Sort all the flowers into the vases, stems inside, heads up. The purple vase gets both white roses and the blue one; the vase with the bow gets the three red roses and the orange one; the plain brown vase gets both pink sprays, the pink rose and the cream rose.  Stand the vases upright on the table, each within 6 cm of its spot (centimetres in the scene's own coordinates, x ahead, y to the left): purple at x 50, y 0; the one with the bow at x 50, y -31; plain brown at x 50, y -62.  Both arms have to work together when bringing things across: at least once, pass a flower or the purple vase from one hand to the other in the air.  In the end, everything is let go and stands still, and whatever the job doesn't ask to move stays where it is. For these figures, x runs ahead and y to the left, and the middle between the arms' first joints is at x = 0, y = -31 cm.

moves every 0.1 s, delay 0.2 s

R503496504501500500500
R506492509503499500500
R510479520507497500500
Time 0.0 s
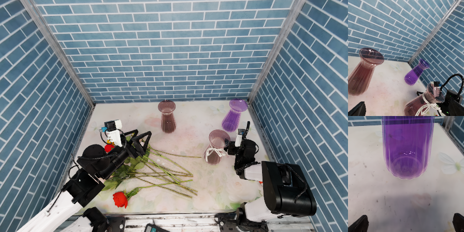C551 R585694366508546588600498492093 L469626338559504581569445452093

R514466532512496500500
R512451539517492499500
R507444538520488500500
R503442534520486500500
R501442531520485500500
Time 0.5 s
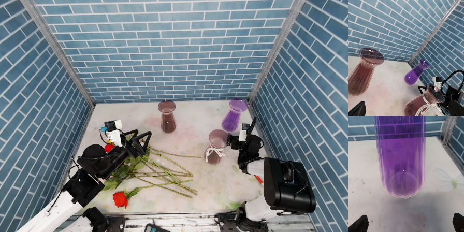C551 R589689372506540591600499494093 L469626338559504581569445452093

R499452525517486499500
R498462519514489499500
R497476512509492499500
R497483508506495499500
R499486506505497499500
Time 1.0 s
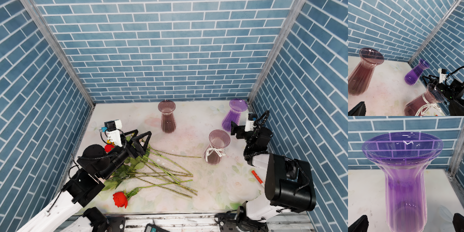C551 R590672383491521597600501509093 L469626338559504581569445452093

R501487506505499498500
R503487506505500498500
R503488506504500498500
R503489505504500499500
R502493503
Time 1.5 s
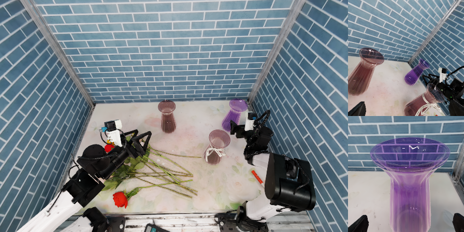C551 R589670384488519597599501512093 L469626338559504581569445452093

R501497501
hold
hold
hold
R499501506502500500500
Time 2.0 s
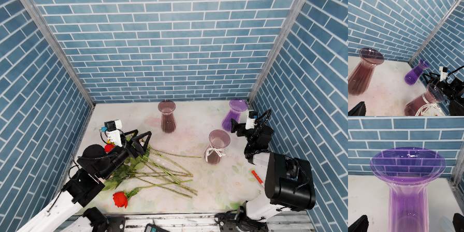C551 R590668385488516598599500512093 L469626338559504581569445452093

R498501512504500500500
R497501525506500500500
R496499533507501501500
R494496538506500501500
R495495538505501501500
R498495531503502501500
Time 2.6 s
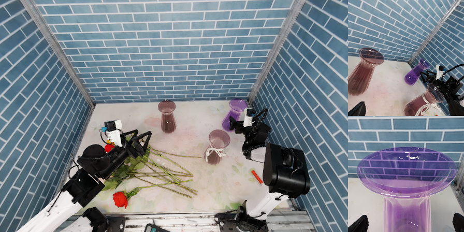C551 R589670393486512598599499514093 L469626338559504581569445452093

R499499525501503501500
R499502515500503501500
R499505511499503501500
R500506506498503501500
R500505504498502501500
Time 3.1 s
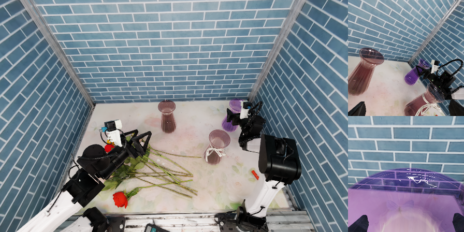C551 R588668404486507599599498514093 L469626338559504581569445452093

R500503502
R499504502498502501500
R499505501498502502500
R499506501498502502500
R499505501498501501500
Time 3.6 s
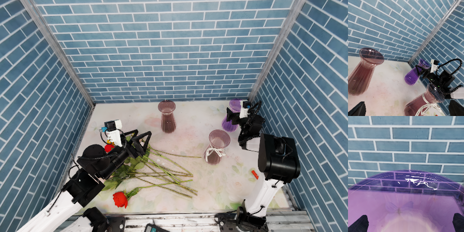C551 R588668405487507599599498513093 L469626338559504581569445452093

R500505501
R500504500498501501460
R500502500499500501460
R499501500499500500460
R501501500499500500460
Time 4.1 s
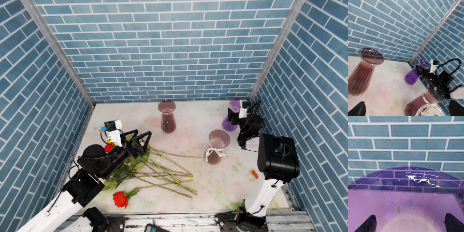C551 R588669405488508599599499512072 L469626338559504581569445452093

R500501500499500500460
R501501499499500500460
R500496499
R500492499
R500481499
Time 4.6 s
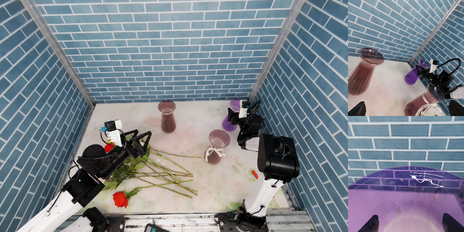C551 R588669405488509599599499512070 L469626338559504581569445452093

R500471498
R500467497
R500463497
R500463499506500499490
R500464499508500499490
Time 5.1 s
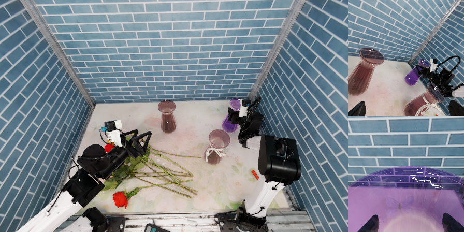C551 R588669405488515598599501512070 L469626338559504581569445452093

R500463499509500498490
R500463499509500498490
R500463499509499498490
R499463500510499498490
R499464500510499498490
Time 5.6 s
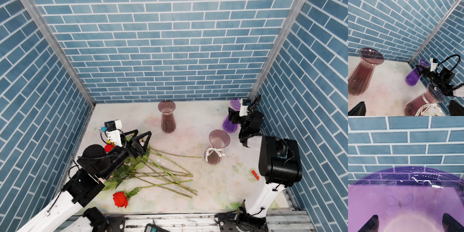C551 R588669405488517598599502511070 L469626338559504581569445452093

R499464501511499498490
R500465502511499498490
R500467502511499498490
R500471503511500498490
R500476504509500498490
